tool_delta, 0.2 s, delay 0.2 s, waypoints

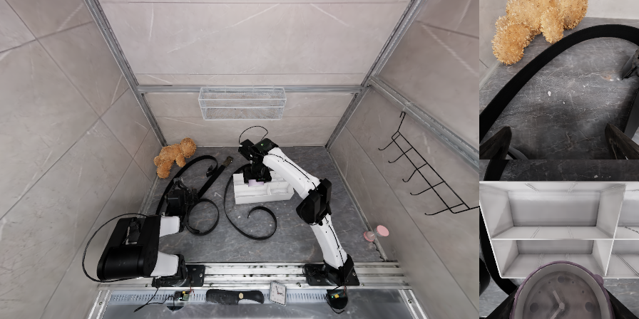R 80 648 408, 0 100 6, 100 0 9, 77. L -293 736 400, -24 51 83, 97 5 25, 94. Camera 798, 0 76 65, 100 0 0

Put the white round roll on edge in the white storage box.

R498497502500499499483 L500500500
